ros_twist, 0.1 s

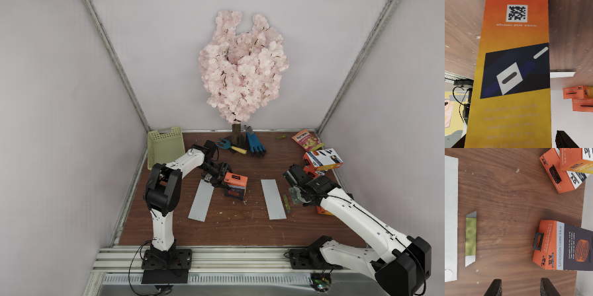R 228 -275 161, 43 -35 -83, 9 -90 42, 35. L 307 38 115, -24 -72 -65, 95 -30 -2, 66. Camera -120 59 887, 64 2 -77, 0 -100 -2

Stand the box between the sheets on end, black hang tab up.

right_twist: {linear: {x: -0.012, y: 0.013, z: -0.009}, angular: {x: 0.29, y: -0.03, z: -0.39}}
right_gripper: {position: 0.036}
left_twist: {linear: {x: -0.007, y: -0.008, z: -0.008}, angular: {x: 0.00, y: 0.06, z: 0.00}}
left_gripper: {position: 0.088}
